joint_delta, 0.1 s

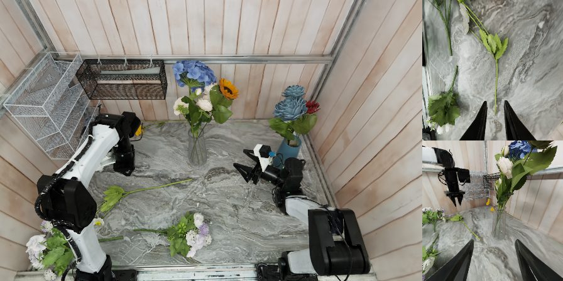R joints 1 81 28 53 -55 0, 345 -168 226, 58 82 -1, 82 -58 -2, 70. L joints -12 108 104 -90 -7 -114, 334 254 181, -4 13 -99, 98 20 -1, 26. Camera -117 -42 901, 63 -2 -77, -3 -100 0

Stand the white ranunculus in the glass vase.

R500500500500500500501 L500498491510498501501
